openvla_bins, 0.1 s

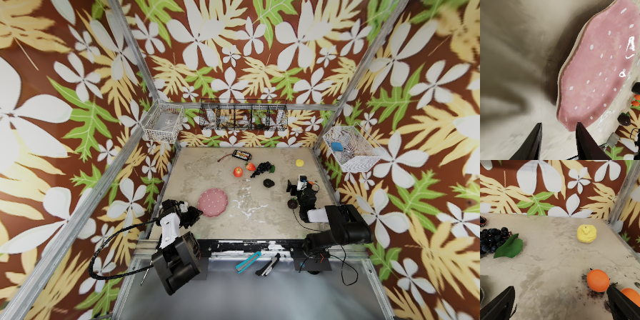R 357 136 905, 6 -60 80, 100 -1 -8, 96. L -233 320 828, 47 20 86, 57 -82 -12, 33. Camera 885, 0 -63 -77

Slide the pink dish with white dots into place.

128 128 128 128 128 128 255 129 129 131 129 128 128 85
